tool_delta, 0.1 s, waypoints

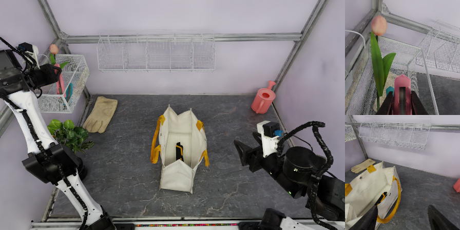R 231 510 319, -40 26 88, 91 2 40, 69. L -456 471 608, 12 41 90, 95 -30 1, 25. Camera 866, 0 77 63, 100 0 0

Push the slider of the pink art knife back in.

R500500500500500500501 L478495515501492497475
